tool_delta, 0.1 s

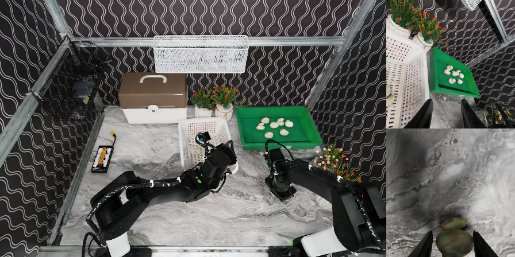R 345 862 368, 21 97 13, 52 0 -86, 51. L 124 678 473, 39 20 90, 69 -71 -14, 38. Camera 884, 0 78 63, 100 0 0

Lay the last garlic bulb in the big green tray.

R502499491500500501486 L500500500500500500501
